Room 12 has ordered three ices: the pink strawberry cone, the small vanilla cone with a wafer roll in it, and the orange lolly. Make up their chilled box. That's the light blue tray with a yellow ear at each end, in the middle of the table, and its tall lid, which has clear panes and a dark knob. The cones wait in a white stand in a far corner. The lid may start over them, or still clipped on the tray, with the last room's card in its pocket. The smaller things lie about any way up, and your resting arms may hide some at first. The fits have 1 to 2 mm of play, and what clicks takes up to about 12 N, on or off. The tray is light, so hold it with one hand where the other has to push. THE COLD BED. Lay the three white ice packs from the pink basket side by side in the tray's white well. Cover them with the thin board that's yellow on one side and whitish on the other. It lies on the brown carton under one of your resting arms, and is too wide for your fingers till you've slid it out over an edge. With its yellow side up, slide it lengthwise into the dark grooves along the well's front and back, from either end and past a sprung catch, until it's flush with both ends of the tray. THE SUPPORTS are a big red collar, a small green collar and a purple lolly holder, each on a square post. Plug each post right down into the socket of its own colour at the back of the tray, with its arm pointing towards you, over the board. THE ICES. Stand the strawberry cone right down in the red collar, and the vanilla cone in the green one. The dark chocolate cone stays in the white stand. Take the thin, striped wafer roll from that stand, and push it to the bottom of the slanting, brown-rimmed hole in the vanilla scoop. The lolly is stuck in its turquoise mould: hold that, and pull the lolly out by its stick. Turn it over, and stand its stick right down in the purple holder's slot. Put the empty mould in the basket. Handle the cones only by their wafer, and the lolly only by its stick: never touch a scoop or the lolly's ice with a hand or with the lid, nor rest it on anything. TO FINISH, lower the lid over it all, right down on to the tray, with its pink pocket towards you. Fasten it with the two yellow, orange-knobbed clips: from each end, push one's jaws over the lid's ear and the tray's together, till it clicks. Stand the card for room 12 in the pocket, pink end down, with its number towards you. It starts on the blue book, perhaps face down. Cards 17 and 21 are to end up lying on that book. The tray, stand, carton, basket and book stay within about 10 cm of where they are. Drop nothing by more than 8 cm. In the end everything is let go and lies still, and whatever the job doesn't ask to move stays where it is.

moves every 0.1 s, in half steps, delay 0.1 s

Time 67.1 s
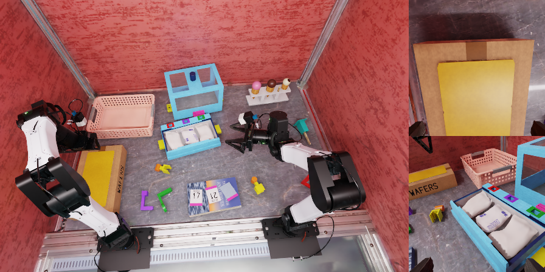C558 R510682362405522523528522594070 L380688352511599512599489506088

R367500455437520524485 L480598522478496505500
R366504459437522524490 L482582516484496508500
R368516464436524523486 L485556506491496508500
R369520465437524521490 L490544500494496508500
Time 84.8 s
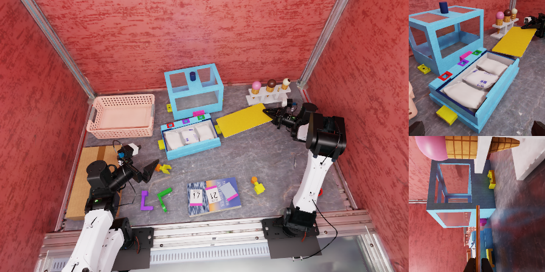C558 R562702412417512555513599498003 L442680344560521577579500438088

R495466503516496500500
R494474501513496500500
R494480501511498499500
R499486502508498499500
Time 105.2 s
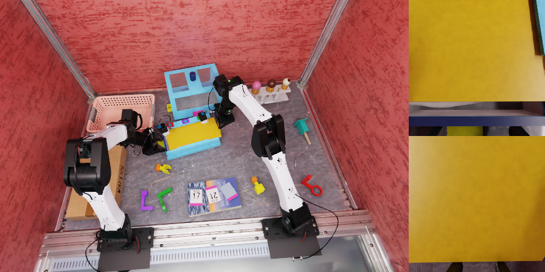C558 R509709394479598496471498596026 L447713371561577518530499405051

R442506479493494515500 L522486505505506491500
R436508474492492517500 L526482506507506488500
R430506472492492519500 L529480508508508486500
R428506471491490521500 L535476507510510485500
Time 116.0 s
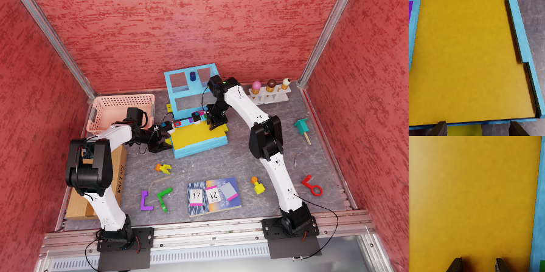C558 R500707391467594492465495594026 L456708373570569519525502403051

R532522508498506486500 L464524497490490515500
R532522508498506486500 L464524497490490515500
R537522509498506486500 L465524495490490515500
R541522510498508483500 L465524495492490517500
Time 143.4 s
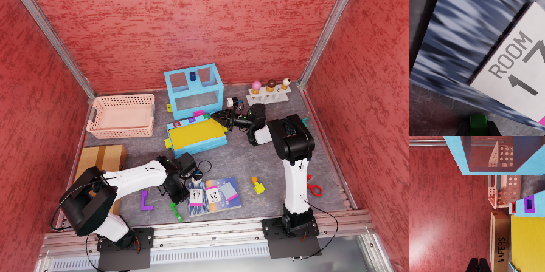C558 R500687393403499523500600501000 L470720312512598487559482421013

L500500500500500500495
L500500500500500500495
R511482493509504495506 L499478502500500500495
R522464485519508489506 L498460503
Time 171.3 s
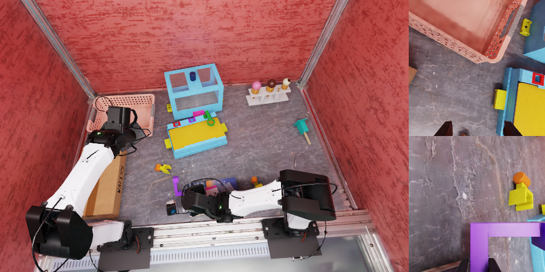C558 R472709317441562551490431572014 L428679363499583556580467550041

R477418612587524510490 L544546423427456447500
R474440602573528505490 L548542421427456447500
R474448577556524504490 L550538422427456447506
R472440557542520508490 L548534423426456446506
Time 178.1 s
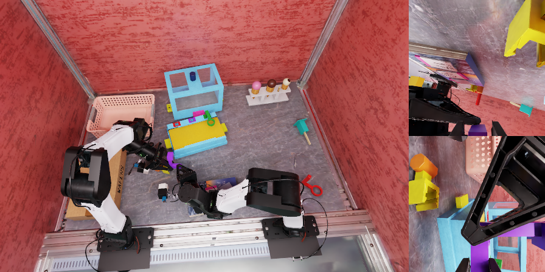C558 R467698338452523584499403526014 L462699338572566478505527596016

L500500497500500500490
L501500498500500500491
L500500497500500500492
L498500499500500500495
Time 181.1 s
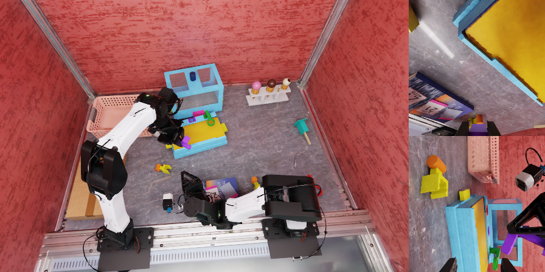C558 R472695328451524584499404527035 L473688362530595499545487588013

L497502623559544570490
L497502628561544571490
L498500631563546571490
L498500634566546571490
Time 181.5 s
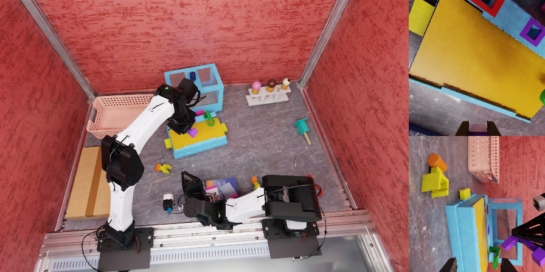C558 R473695328451524584499404527035 L476687375508598518567482572013

L502498635570548569490
L507494636573546566490
L511494634573546563490
L509510614563536556490
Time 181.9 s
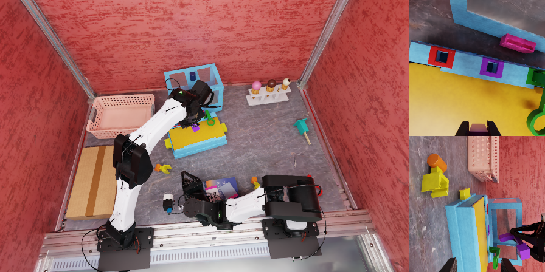C558 R473695328451524584499404527035 L478689390488587547590489543013

L508518599556528545490
L506516576544514528490
L504510562536506516490
L506492553531500507490
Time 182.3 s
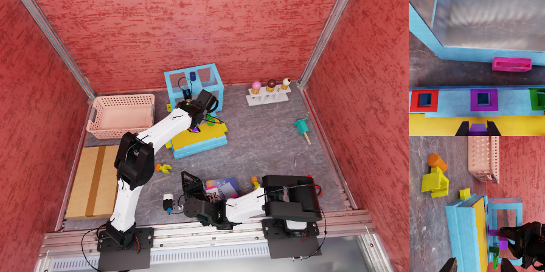C558 R473695328451524584499404527035 L478696397482577561596500529013

L505488545526496503490
L501486537520496503490
L501490531517494504490
L498492529516494505490
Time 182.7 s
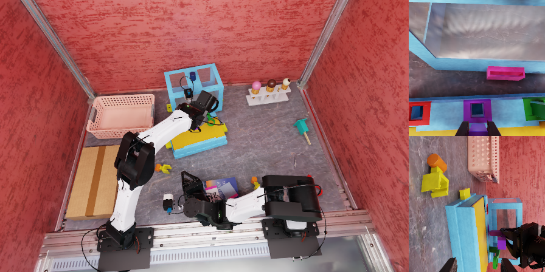C558 R473695328451524584499404527035 L479695399483575564596498527013

L498492529517494504490
L500494526515494504490
L501498518510496503490
L500502510506498502490
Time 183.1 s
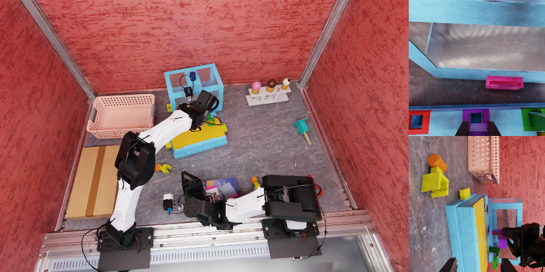C558 R473695328451524584499404527035 L479694401481571568596498529013

L502498507
L503494502
hold
hold
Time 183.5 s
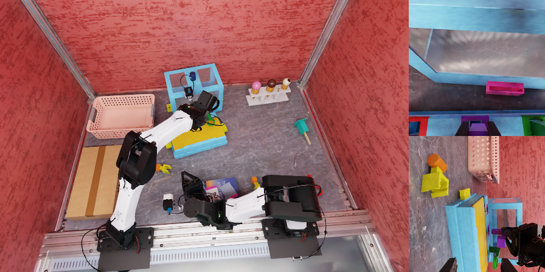C558 R473695328451524584499404527035 L479694403480569569595498530013

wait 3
L494500501497498500490
L489502504496496499490
L486502504496496499490
L491506505
L492514504
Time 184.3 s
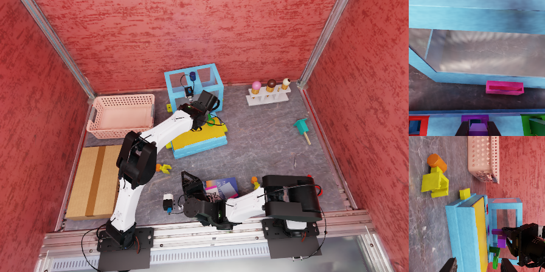C558 R473695328451524584499404527035 L479694402480570569595499530013

L492514504
L492514504
L493514505
L493514505
L495512503
L499504502
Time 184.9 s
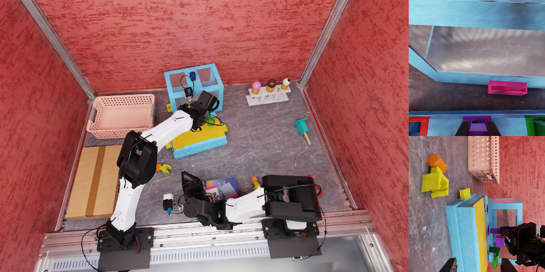C558 R473695328451524584499404527035 L478696403478570568595500531013

hold
L504496498
L503496500
L503496500
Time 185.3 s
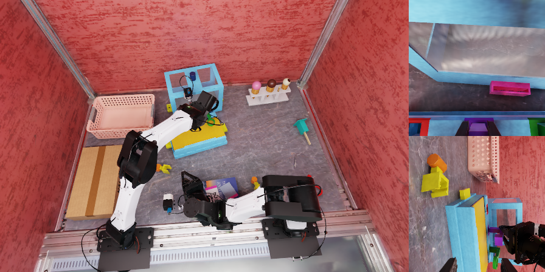C558 R473695328451524584499404527035 L478696403479571568595499531013

L503496500
L501496498
L500496500
L500496500
L500496500
L501496498
L500498497
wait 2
L500502497
L500508497
L500512497
L501516498
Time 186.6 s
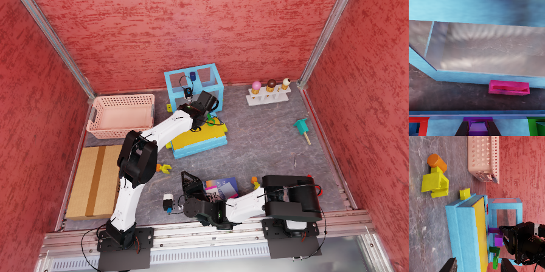C558 R472695328451524584499404527035 L478697403479571568595499531014

L500520500
L500522500
L500522500
L498522499
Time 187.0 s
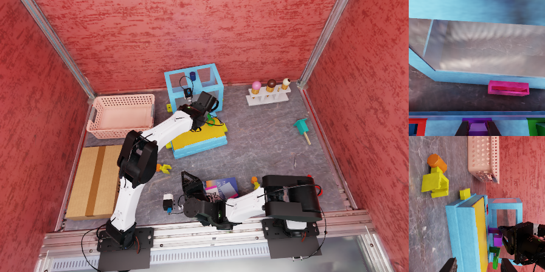C558 R472695328451524584499404527035 L478697403479570568595498531014

L500518500
L498518499
L500520497
L498518499
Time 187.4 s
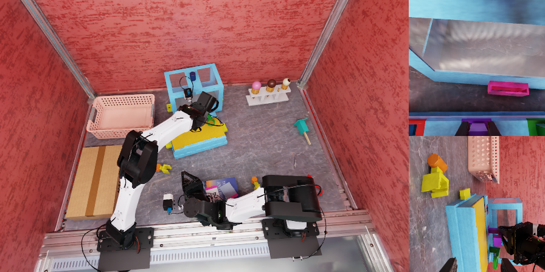C558 R472695328451524584499404527035 L478697403480570568595498531014

L500518497
L500512500
L500510500
L500506500
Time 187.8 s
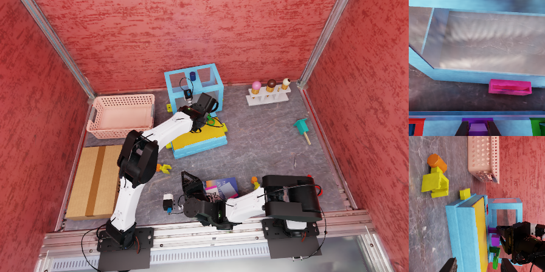C558 R472695328451524584499404527035 L478699403479570568595498531014

L500504500
hold
hold
hold
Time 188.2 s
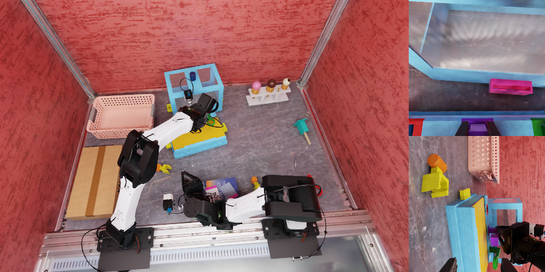C558 R472695328451524584499404527035 L478699403479571568595498531014

hold
L500508500
L500514500
L500520500
L500522500
L500514500
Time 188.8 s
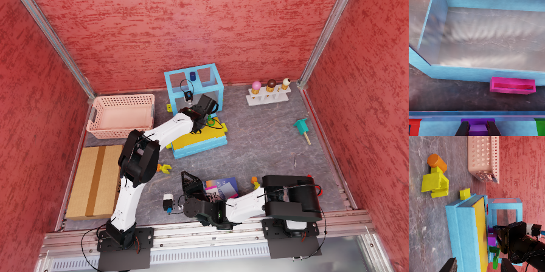C558 R472695327451524584499404527035 L478702403479571567595499531014

L502512501
L502512501
L502510501
L500510500
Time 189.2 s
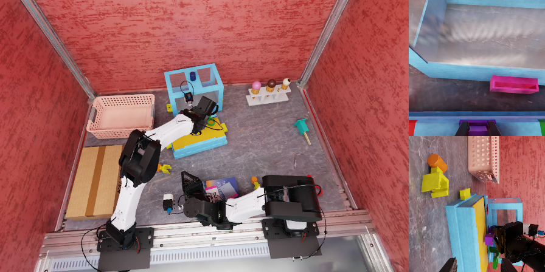C558 R472695327451524584499404527035 L478703403479571568595498531014

L500510500
L500506500
L500502500
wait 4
L500500500
L500498500
L500498500500500500517
L500498500500500500517
L500498500498500499514
L498496499
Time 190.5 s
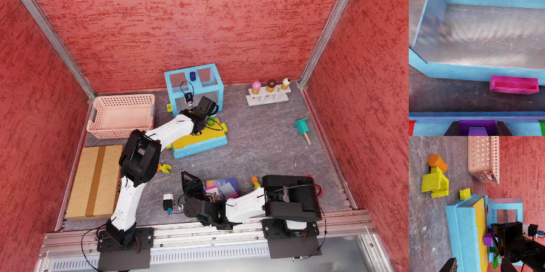C558 R472695327451524584499404527035 L478704403479570568595498531029

L498494499
L498494499
R522500505494506498500 L498472499
R542502508487512494500 L498450499
R585506509470524489500 L497436500
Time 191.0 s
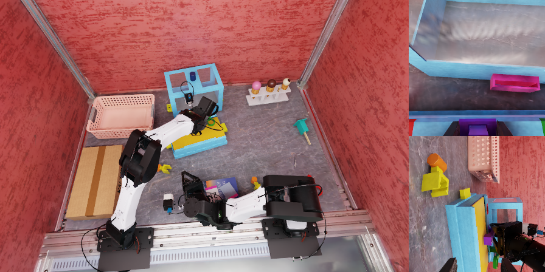C558 R473694327452525584500404528035 L478704403479571567595499531029

R617514511458534485500 L499430502
R652526511446544478500 L497448498
R674536513438550471500 L495460496
R688540512433554465500 L495466496
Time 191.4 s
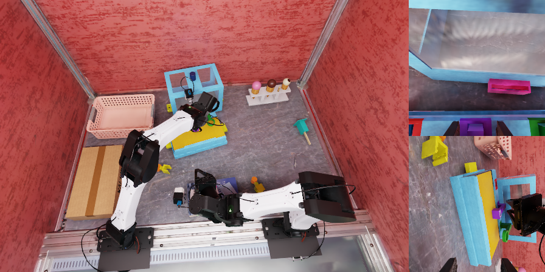C558 R488691328463541583504411546035 L479699403479572566595500531029

R698542505430556462500 L497466498
R702538497428554463500 L499464502
R704534491426554464500 L500464503505500497500
R701526486426552464500 L500464503508500496500
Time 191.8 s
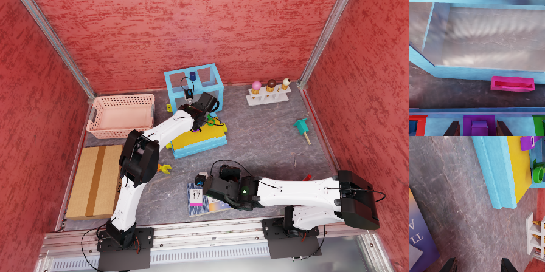C558 R515694332490569572512429569035 L478699403478572565595501531029

R693520480425548466500 L500472503505500497500
R685516474424544467500 L499486502
R680512470421540470500
R673508466422536473500 L500512500
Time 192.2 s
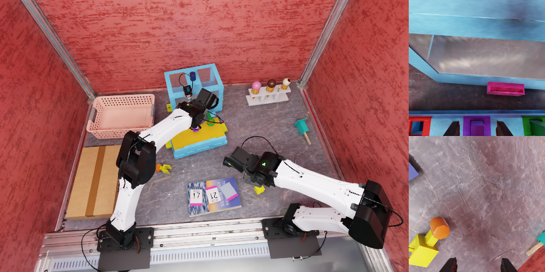C558 R548696335520589540534455582035 L478693403480571568595498531029

R668504466420532475500 L500510500
R657504464421528478500 L500510500
R647500466421526480500 L500510500
R623496468430518485500 L500510500
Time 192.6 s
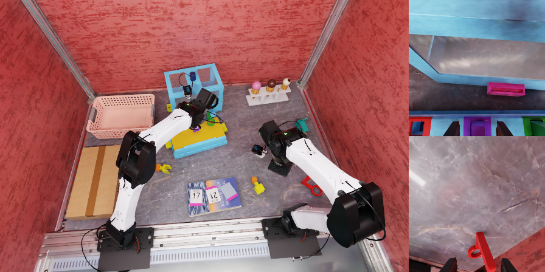C558 R576697335535593502555477581035 L478693403480571568595498531029

R603492470439514490500 L500510500
R575490467451506491500 L500510500
R556488468458504495500 L500510500
R532488469467498497500 L500510500
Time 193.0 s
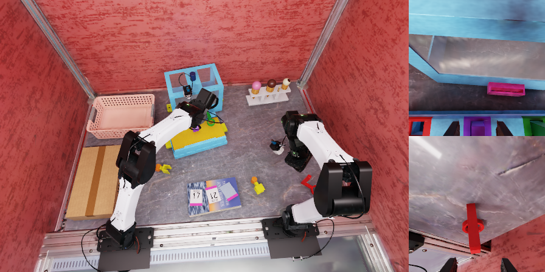C558 R588698335537591483562489577035 L478693403480571568595498531029

R519488469471496498500 L500510500
R510488472476496498500 L500510500
R507490472478496498500 L500510500
R507490475478496498500 L500510500
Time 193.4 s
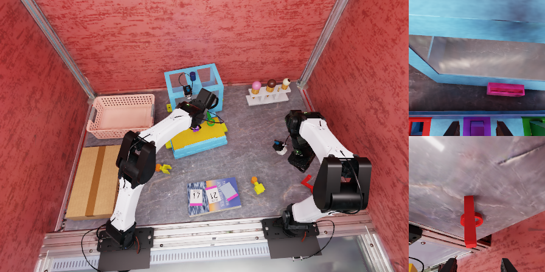C558 R590697335538590479563492578035 L478693403480571568595497531029

R508492473478496498500 L501510498
R506492477481498498500 L500510497
R505494478486498499500 L498508499
R502494484492500501500 L500504500
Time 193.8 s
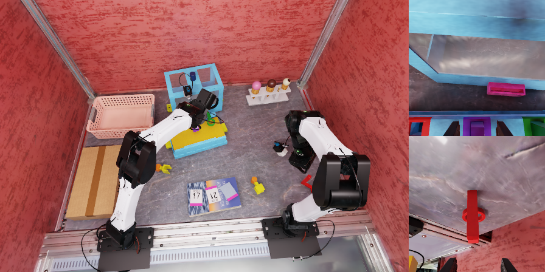C558 R591697333539588474561496579035 L478694403480571568595498531029

R500496490
R501498496
hold
L500496500
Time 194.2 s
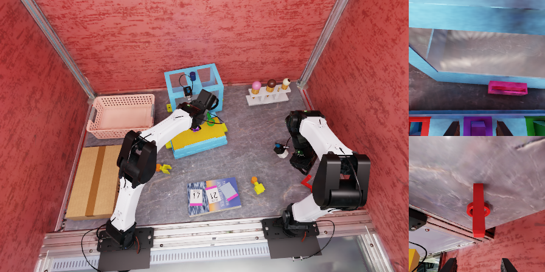C558 R592696331539587471561499579035 L478695403479571567595498531029

L500496500
L500496500
L500496500
L500496500
L500496500
R501518498 L500496500
R507534495500502503500 L500496500
R510548490
R513550487
R509544492 L500496500
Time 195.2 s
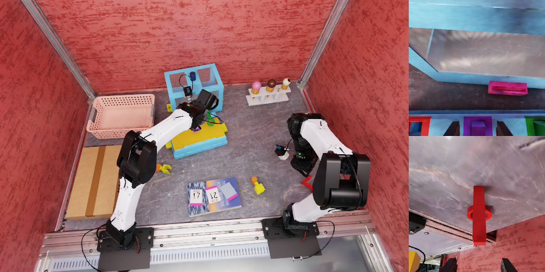C558 R593701329538587469563500578035 L478695403480571567595498531029

R508538496
R507534498
R508530496
R507526495
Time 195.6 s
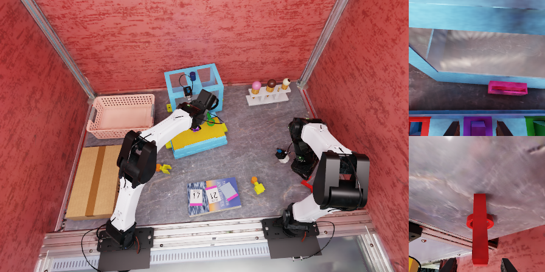C558 R594705329537588470563500578035 L478695403480571567595498531029

R507524495
R508524493
R508526493
R506522492
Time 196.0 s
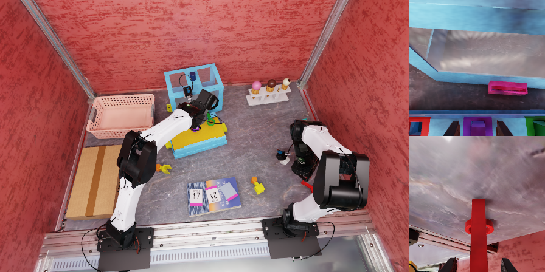C558 R595707328537588471563500578035 L478695403480571567595498531029

R504516495
R502512497
R502510494
R502510494
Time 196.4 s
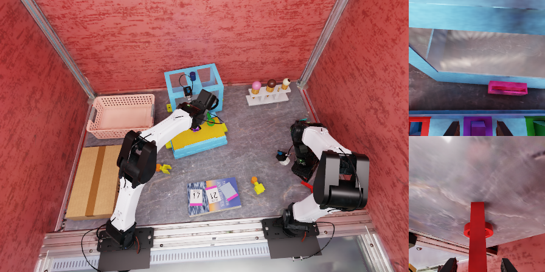C558 R596708328537588471562499578035 L478695403480571567595498531029

R502510494
R502508494
R502504497
hold
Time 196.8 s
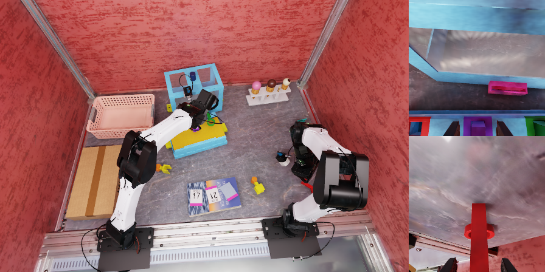C558 R596709328537588471562500578035 L478695403480571567595498531029

hold
hold
R498500499498500499493
R498500499498500499493
R498500499498500499486
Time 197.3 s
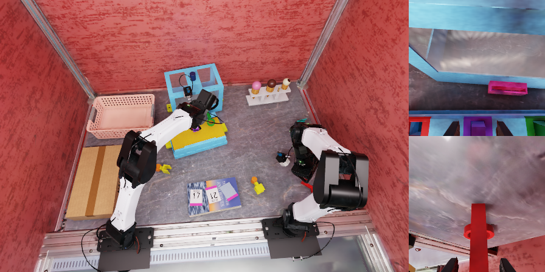C558 R596709328538588471562500579031 L478695403480571567595498531029

R498500499500500500486
R498500499500500500486
R498500499500500500489
R500500500500500500491
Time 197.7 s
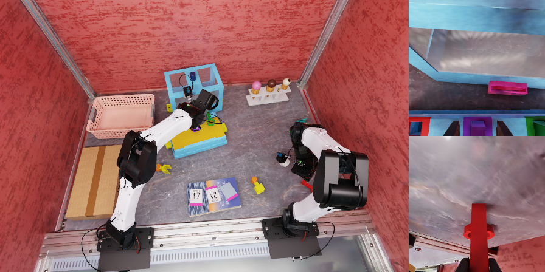C558 R596709328538588470562500579014 L478695403480571567595498531029

R500498500500500500495
R500498500500500500495
R500478500500500500495 L503478490498504496500
R500456500 L505458481496510492500
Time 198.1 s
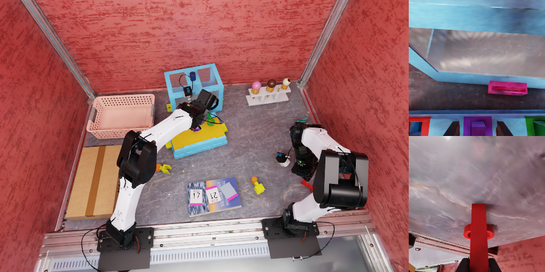C558 R596709328538587470562500579014 L478695403480571567595498530029

R515436530511500509490 L507418459495522483500
R530420562524500514490 L509388441492532478500
R535422597542500528490 L510372421490542474505
R529430618552496537490 L516368410488548473505
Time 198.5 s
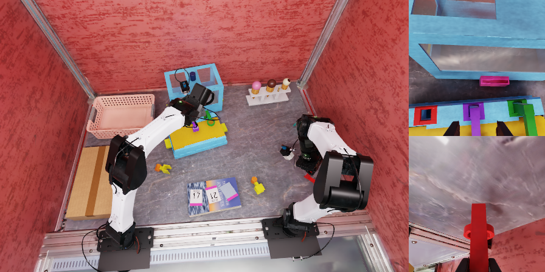C558 R601700335534591478564495576014 L479676397497572569597485520031

R495424622563492550490 L518384397486554476505
R464414625571490559490 L521398391485556478500
R423398610573490569490 L521404387486558479500
R395382593577492574490 L521398384489558478500
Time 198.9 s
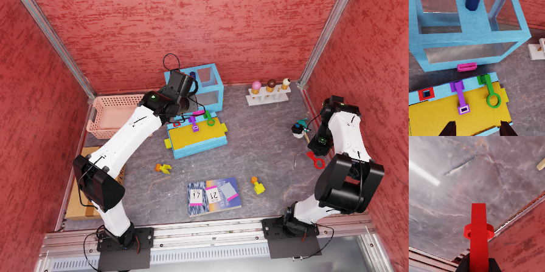C558 R601688351511599506567488573014 L480653381524571566595470497035

R365368563573492579490 L519388380496560476505
R348356543568492582490 L517384376499560476505
R339354522559492583490 L514390368503560477505
R336356510552492585490 L515394366503562477500
